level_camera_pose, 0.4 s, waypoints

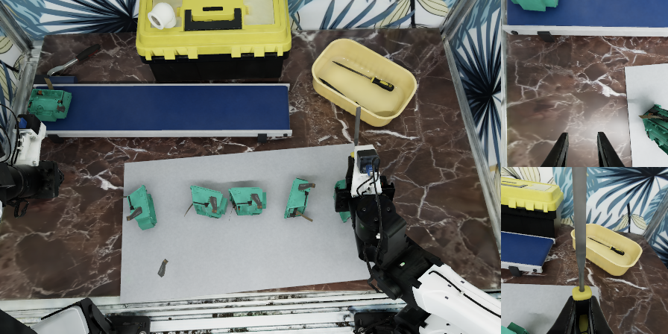R 205 702 307, -1 27 96, 99 -13 5, 14. L -391 728 286, 1 91 42, 100 -1 1, 31. Camera 871, 0 92 39, 100 0 0
R551676327499527596599487505014 L402682322501591542600499501031

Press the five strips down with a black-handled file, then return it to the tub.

R554678332493542590596477518000
